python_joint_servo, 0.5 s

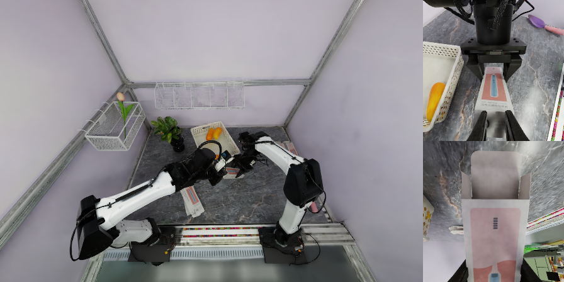R joints 22 109 91 -79 -32 80, 274 -97 135, -30 46 -83, -87 -50 3, 47. L joints -52 79 66 -27 6 5, 235 -29 227, 36 -67 -65, -87 -49 2, 18. Camera -47 22 791, 64 1 -77, 1 -100 0
right.servo_j([0.390, 1.910, 1.583, -1.379, -0.560, 1.391])
right.gripper.move(0.047)
left.servo_j([-0.910, 1.386, 1.156, -0.473, 0.099, 0.087])
left.gripper.move(0.018)

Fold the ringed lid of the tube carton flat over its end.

right.servo_j([0.390, 1.910, 1.583, -1.379, -0.558, 1.391])
right.gripper.move(0.036)
left.servo_j([-0.907, 1.401, 1.142, -0.484, 0.101, 0.090])
left.gripper.move(0.020)
